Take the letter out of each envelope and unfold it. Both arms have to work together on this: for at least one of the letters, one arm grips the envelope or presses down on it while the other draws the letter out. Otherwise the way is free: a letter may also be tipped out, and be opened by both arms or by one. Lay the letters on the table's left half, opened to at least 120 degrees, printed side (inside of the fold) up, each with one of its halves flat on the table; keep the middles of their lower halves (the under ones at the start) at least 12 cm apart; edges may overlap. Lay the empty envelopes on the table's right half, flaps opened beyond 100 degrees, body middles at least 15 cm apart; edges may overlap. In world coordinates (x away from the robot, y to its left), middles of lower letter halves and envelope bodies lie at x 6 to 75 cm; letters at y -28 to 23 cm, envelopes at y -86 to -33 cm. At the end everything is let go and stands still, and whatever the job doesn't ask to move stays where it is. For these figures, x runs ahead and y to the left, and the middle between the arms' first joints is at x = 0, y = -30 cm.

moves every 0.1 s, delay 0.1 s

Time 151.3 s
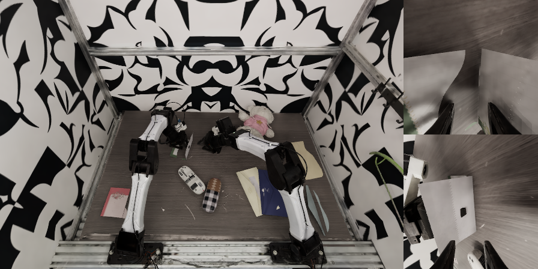C551 R504707402430568523564573477031 L482719408551586491583449480042

R538462477501498497500 L499506500500499516524
R535466475500497497500 L496509501500498516509
R537478470499496496500 L496510501501498515500
R538488467497496495500 L498509500502498513500
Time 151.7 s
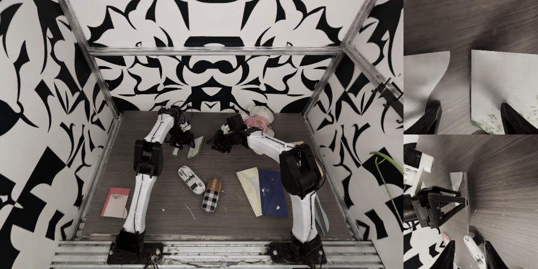C551 R514698397432570524566572478032 L485718408540591492589459479069

R536494468496496495500 L498508500503498512500
R537493468497496495500 L500507499503498512500
R538492468498495495500 L502506499504498512500
R536493467498495495500 L502505499504499510500
